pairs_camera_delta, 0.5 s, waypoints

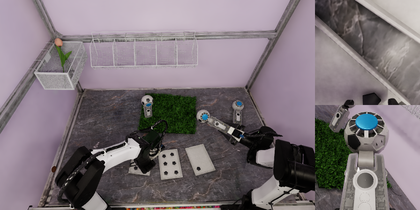R 324 111 878, -76 -43 48, 48 -88 -3, 47. L -59 297 861, 4 61 79, 63 60 -49, 33. Camera 878, -1 -64 -77

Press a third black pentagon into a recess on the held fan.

R: position x=+0 y=-1 z=-1 rotation rx=+0.6 ry=+0.1 rz=-0.2 grip=-45 | L: position x=-6 y=+16 z=+12 rotation rx=-3.6 ry=-2.3 rz=+1.8 grip=-1
